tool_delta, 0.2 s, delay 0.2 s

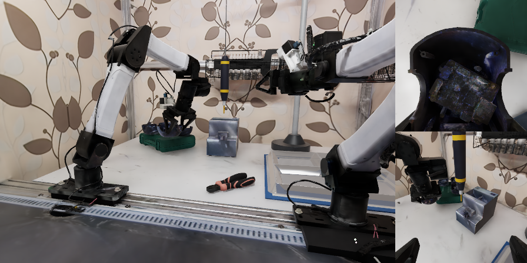R 226 -2 750, -53 14 84, 85 2 53, 97. L -85 162 930, -30 91 27, 64 -2 77, 76. Camera 287, 0 18 98, 100 0 0

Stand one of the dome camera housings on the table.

R500500500 L449467535509501489486
